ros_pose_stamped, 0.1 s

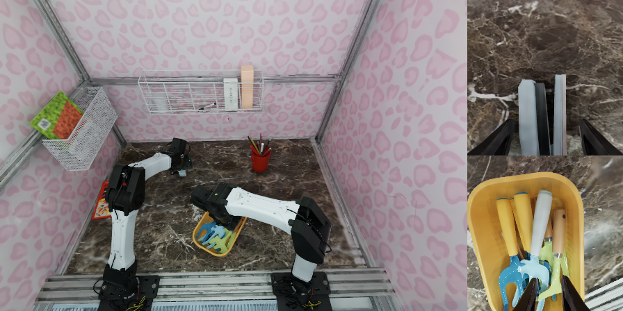R 188 -53 126, 24 -9 -97, -56 -83 -7, 28. L 538 197 30, 55 10 -83, 17 -99 0, 67. Camera -152 -79 873, 66 0 -75, -2 -100 -2
right_pose: {position: {x: 0.1883, y: -0.0529, z: 0.1257}, orientation: {x: 0.946, y: -0.296, z: 0.130, w: 0.004}}
right_gripper: {position: 0.0282}
left_pose: {position: {x: 0.5382, y: 0.1967, z: 0.0296}, orientation: {x: -0.952, y: -0.082, z: -0.293, w: 0.026}}
left_gripper: {position: 0.0671}

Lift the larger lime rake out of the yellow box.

right_pose: {position: {x: 0.1669, y: -0.0440, z: 0.1040}, orientation: {x: 0.947, y: -0.311, z: 0.071, w: 0.029}}
right_gripper: {position: 0.0279}
left_pose: {position: {x: 0.5060, y: 0.1985, z: 0.0785}, orientation: {x: -0.955, y: -0.082, z: -0.284, w: -0.020}}
left_gripper: {position: 0.0675}
